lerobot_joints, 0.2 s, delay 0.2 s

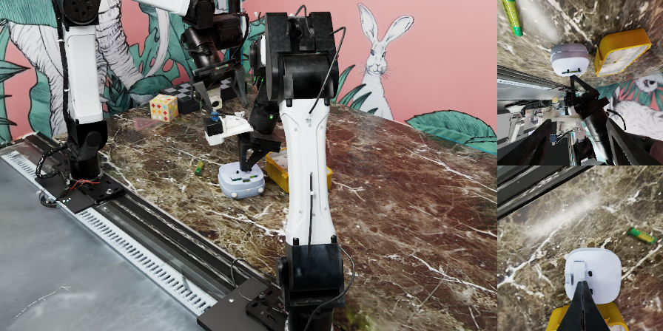R joints 49 121 98 -70 -19 -105, 215 26 65, -30 16 -94, 46 89 1, 0. L joints -13 95 72 -68 49 -79, 250 113 162, -19 -73 -66, 91 -37 15, 71. Camera -406 -567 579, 62 59 -51, 69 -73 0
{"right_j1.pos": 48.9, "right_j2.pos": 121.3, "right_j3.pos": 97.5, "right_j4.pos": -70.5, "right_j5.pos": -19.1, "right_j6.pos": -105.0, "right_grip.pos": 0, "left_j1.pos": -12.6, "left_j2.pos": 94.6, "left_j3.pos": 72.4, "left_j4.pos": -67.7, "left_j5.pos": 48.6, "left_j6.pos": -78.6, "left_grip.pos": 76}

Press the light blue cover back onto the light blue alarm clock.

{"right_j1.pos": 49.0, "right_j2.pos": 123.7, "right_j3.pos": 96.1, "right_j4.pos": -69.0, "right_j5.pos": -18.6, "right_j6.pos": -105.6, "right_grip.pos": 0, "left_j1.pos": -12.6, "left_j2.pos": 94.6, "left_j3.pos": 72.4, "left_j4.pos": -67.7, "left_j5.pos": 48.6, "left_j6.pos": -78.6, "left_grip.pos": 77}
